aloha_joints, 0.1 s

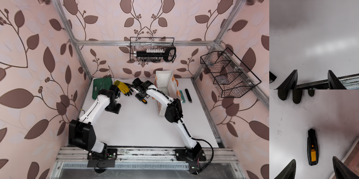R joints 41 143 139 -69 13 -7, 443 21 80, 35 1 -94, 66 -71 24, 62. L joints -16 85 72 -72 0 0, 263 232 140, 8 -3 -100, -28 -96 0, 53. Camera -127 76 891, 62 1 -78, 1 -100 -1
[-0.280, 1.487, 1.264, -1.260, 0.004, 0.007, 0.57, 0.713, 2.504, 2.422, -1.201, 0.232, -0.114, 0.67]

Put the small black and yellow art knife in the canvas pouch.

[-0.280, 1.487, 1.264, -1.260, 0.004, 0.007, 0.57, 0.704, 2.507, 2.347, -1.112, 0.220, -0.151, 0.54]
